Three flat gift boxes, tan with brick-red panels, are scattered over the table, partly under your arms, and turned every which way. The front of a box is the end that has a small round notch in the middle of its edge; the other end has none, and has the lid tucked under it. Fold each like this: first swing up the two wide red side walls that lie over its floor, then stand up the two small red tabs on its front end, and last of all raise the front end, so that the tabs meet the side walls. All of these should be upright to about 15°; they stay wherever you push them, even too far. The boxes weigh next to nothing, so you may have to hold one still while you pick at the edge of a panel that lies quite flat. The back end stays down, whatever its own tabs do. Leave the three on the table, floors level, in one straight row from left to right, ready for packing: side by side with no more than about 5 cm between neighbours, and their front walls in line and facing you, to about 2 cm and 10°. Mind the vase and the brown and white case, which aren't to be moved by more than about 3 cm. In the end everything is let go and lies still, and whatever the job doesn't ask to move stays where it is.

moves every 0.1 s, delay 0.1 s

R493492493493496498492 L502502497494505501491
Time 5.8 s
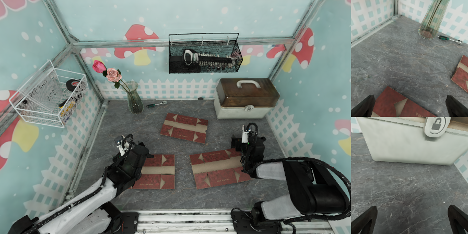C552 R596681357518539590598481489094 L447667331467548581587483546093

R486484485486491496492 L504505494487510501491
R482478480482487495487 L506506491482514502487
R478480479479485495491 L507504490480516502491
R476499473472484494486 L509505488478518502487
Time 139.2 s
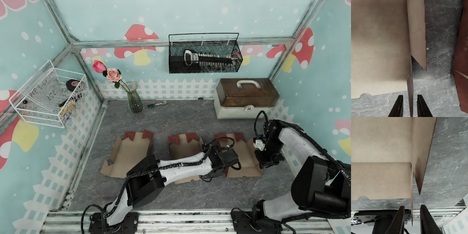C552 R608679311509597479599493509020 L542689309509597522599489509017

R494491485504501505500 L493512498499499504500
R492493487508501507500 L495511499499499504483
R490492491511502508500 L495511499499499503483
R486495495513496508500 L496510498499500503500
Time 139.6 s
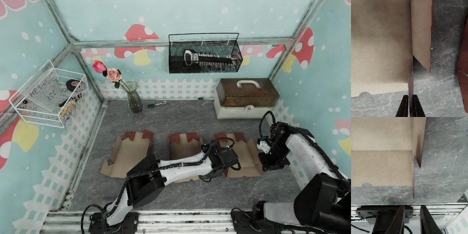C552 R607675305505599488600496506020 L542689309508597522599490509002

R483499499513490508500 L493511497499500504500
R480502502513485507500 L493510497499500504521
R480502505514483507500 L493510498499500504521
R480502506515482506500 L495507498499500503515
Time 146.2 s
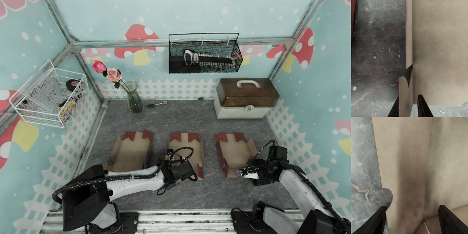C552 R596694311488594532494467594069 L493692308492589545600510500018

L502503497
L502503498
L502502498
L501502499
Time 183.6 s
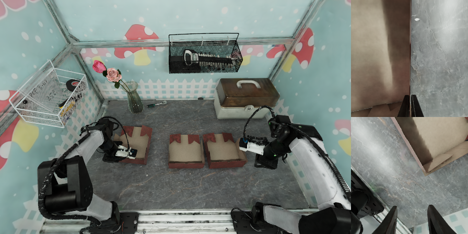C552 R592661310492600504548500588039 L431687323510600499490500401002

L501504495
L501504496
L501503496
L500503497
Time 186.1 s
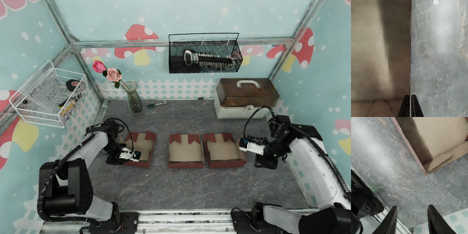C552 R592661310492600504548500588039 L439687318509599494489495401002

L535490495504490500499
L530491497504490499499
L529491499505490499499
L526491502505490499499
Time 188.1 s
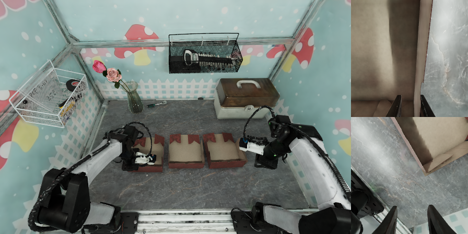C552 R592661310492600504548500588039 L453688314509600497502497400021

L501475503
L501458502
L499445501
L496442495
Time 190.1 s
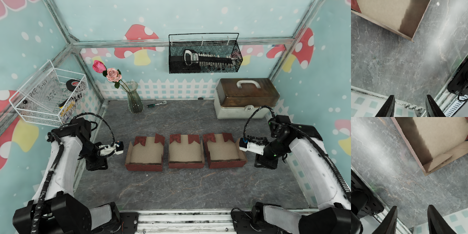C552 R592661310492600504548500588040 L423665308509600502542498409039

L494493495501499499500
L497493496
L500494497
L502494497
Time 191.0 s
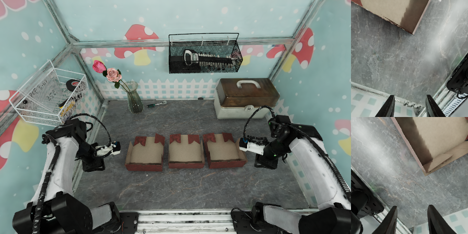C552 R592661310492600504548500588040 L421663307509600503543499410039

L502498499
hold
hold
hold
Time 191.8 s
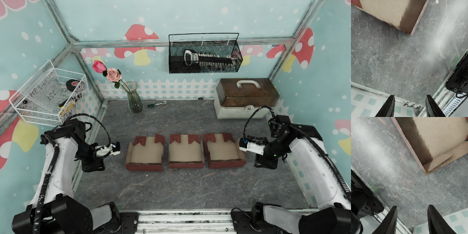C552 R592661310492600504548500588040 L422663307510599503542498409039

hold
hold
hold
hold
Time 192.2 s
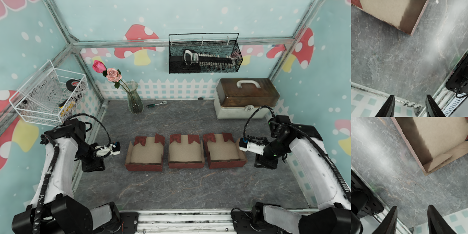C552 R592661310492600504548500588040 L422663307510599503542498409039

hold
hold
hold
hold
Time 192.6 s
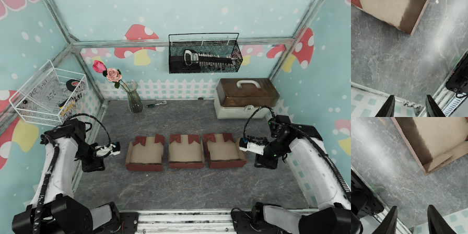C552 R592661310492600504548500588040 L422663307510599503542498409039

done
